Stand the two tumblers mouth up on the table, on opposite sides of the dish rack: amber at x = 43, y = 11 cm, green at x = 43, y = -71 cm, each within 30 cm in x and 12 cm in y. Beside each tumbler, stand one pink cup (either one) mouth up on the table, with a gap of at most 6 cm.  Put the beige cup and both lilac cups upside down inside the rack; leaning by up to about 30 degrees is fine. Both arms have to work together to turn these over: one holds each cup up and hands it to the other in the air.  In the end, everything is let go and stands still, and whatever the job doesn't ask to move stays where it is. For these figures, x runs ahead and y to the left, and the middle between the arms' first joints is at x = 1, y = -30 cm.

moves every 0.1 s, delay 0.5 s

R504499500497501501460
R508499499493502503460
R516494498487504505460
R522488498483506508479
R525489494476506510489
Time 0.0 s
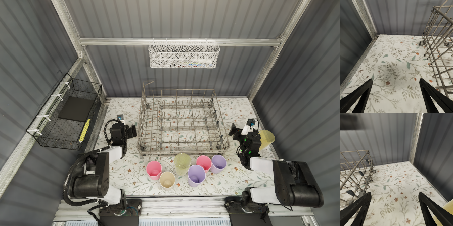C550 R604682377520521596598504479094 L431694385485548587599505515095

R525499487469506512500
R524508479463507515500
R523512472459507517500
R524513466456508519500
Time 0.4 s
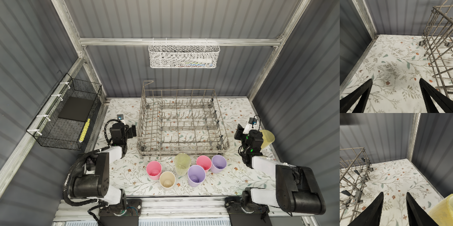C550 R606682377522527594597504476045 L431694385485548587599505515095

R526516462453508520500
R525518455451509522500
R523516450451509523500
R520515447452508523500
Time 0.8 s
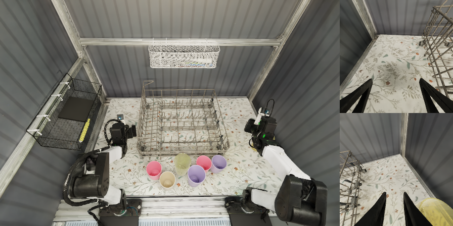C550 R617672378527545585594507467035 L431694385485548587599505515095

R518513446453507523500
R511518449458505521500
R506520452463504520500
R497524459472502515500
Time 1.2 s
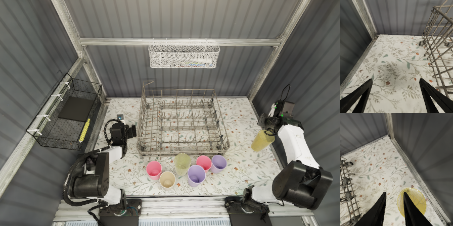C550 R631669372525579556587507452035 L431694385485548587599505515095

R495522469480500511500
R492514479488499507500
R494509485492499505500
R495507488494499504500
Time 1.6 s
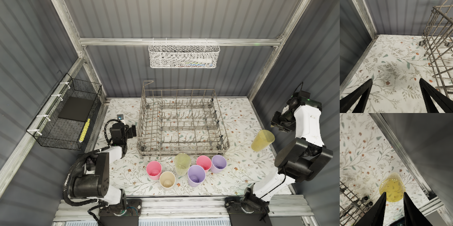C550 R642672363511597519580502440035 L431694385485548587599505515095

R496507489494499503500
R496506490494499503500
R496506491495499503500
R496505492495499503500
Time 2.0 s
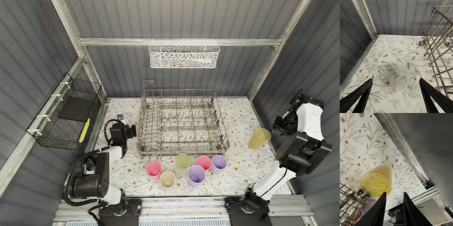C550 R642676357503600505579501438035 L431694385485548587599505515095

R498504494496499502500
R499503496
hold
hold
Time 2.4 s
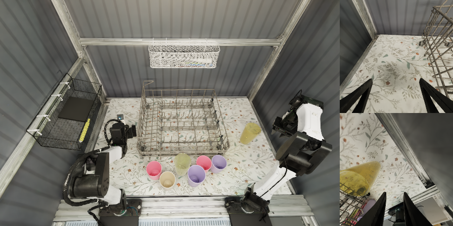C550 R642677356502600503579500439035 L431694385485548587599505515095

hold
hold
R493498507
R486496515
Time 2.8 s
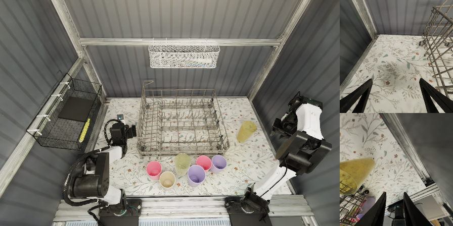C550 R641678354499600499579500439035 L431694385485548587599505515095

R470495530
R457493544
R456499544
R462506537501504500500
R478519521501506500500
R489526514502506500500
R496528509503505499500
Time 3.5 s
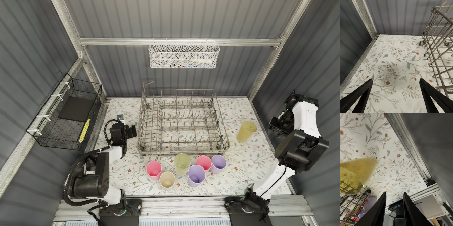C550 R636678359499600498581499441035 L431694385485548587599505515095

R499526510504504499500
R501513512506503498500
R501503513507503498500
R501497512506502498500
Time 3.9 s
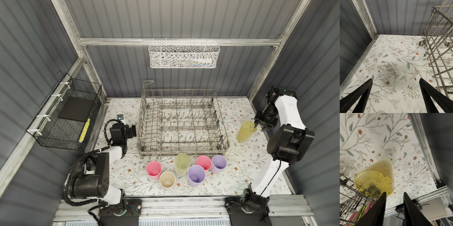C550 R624682369499600496582498443035 L431694385485548587599505515095

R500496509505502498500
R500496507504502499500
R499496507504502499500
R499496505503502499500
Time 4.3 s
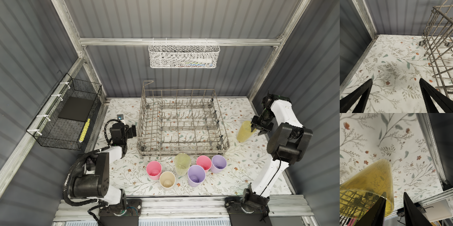C550 R624691368498600494580498441035 L431694385485548587599505515095

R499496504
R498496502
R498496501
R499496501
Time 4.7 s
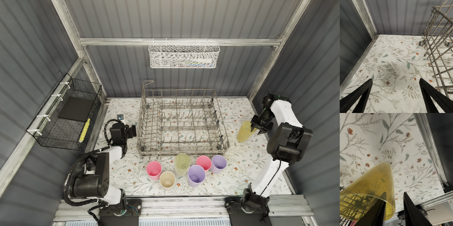C550 R625691370499600496580499440035 L431694385485548587599505515095

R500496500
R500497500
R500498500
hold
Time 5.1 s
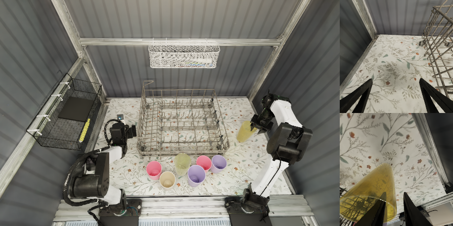C550 R625691371500600498579499438035 L431694385485548587599505515095

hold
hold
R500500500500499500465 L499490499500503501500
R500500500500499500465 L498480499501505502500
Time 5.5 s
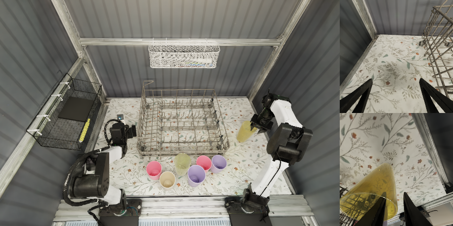C550 R624690371500600499579499438035 L431694385485548587599505515095

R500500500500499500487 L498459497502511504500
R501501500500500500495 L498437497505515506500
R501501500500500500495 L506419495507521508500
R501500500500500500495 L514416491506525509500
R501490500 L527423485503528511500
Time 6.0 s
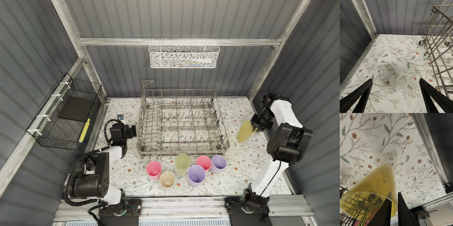C550 R624690371500600499579499438013 L431694384485548586599505515095

R500480500 L535429481501530513500
R494458501503497501495 L548445478500530514500
R487442501506494502495 L557456477500530515500
R470433499512487505495 L573473475500531517500
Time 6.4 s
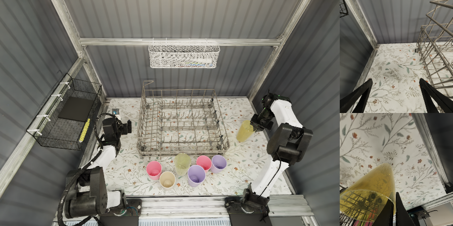C550 R624690371500600499579499439005 L429675384493542591600509503095

R455428497517482508495 L584482474501532520500
R442427496522477511495 L587489473504531521500
R437428500526474513495 L584491474507529522500
R432442503525473513495 L577495476510526523500
